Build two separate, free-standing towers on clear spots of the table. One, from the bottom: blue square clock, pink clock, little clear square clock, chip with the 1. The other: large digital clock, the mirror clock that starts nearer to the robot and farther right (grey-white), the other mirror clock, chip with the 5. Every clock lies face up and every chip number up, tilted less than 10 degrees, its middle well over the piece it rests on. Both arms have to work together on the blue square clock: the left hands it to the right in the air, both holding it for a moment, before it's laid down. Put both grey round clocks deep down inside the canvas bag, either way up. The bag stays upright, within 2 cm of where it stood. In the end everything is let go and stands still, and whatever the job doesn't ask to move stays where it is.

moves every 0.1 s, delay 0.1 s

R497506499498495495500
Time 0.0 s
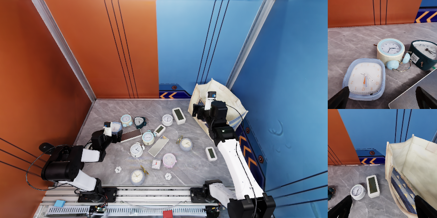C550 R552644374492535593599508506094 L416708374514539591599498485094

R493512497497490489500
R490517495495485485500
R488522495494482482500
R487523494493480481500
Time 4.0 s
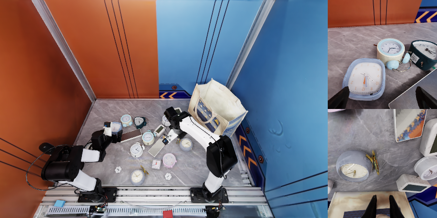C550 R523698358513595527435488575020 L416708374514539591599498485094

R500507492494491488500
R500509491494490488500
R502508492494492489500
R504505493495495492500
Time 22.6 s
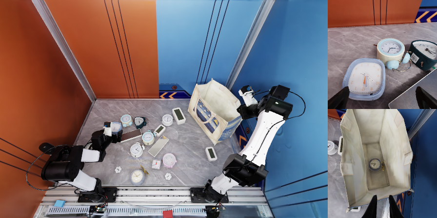C550 R596641362490574567596489527019 L416708374514539591599498485094

R473508484497494499500
R476509484496496499500
R475512483495496499500
R469515478494496499500
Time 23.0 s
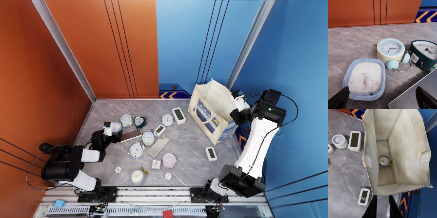C550 R585642355487576564593487533019 L416708374514539591599498485094

R477511483496497499500
R477511484496498500500
R475515485494499500500
R468520484493498500500
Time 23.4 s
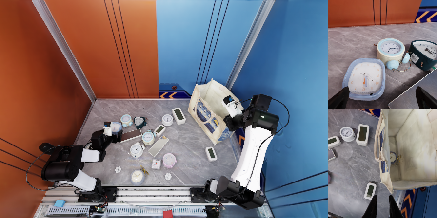C550 R576645348487578561591485539019 L416708374514539591599498485094

R477515488494499501500
R478516489495501501500
R476519491494501501500
R467524490493499501500
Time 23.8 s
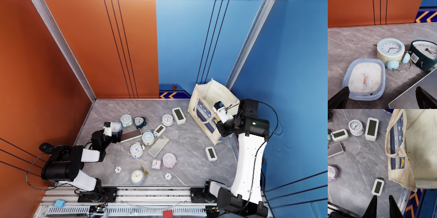C550 R566650342485582555589486544019 L416708374514539591599498485094

R478516495496501501500
R479516497497502500500
R476518498497502500500
R467522496495500500500
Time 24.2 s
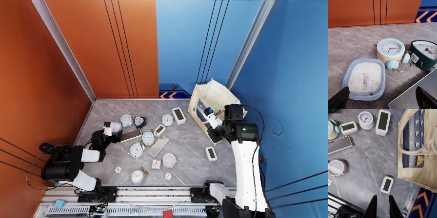C550 R556656337484585550586488549019 L416708374514539591599498485094

R478516499497503501500
R479515499497504501500
R475517498497504501500
R466520495496501501500
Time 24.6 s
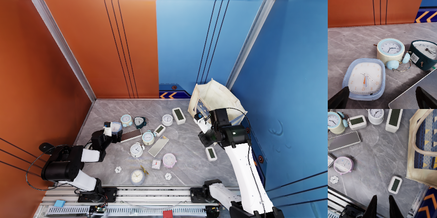C550 R548661334484588546585489552019 L416708374514539591599498485094

R475516499497503501500
R476515500497504501500
R473517499497504500500
R464522495496502500500
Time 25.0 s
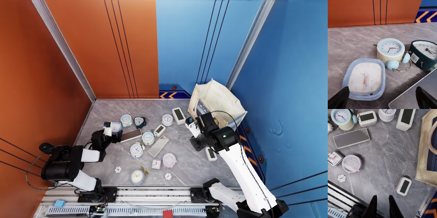C550 R537666329483590541582490556019 L416708374514539591599498485094

R473519498496503500500
R473518500496504500500
R470518499496503500500
R462522495495501500500
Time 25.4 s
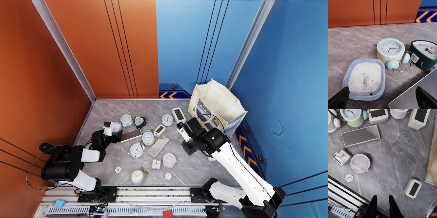C550 R528672326483591537580491559019 L416708374514539591599498485094

R471519497496502500500
R471518497496503500500
R468519496496503500500
R461523493495501500500
